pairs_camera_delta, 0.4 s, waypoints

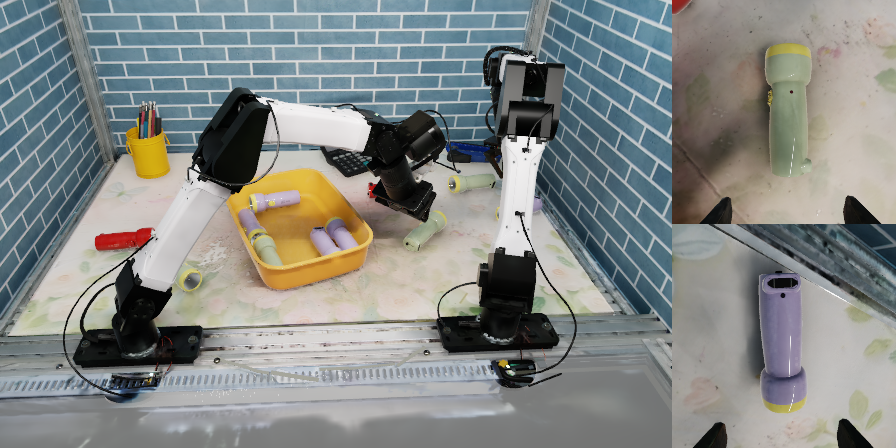R 404 -111 1144, 24 87 42, 50 26 -82, 61. L 153 -25 1022, 33 48 81, 76 38 -53, 62. Camera 664, 1 -82 -57

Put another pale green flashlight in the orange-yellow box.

R: grip=+1 | L: position x=+32 y=+44 z=+76 rotation rx=+0.0 ry=+0.4 rz=+0.1 grip=+1
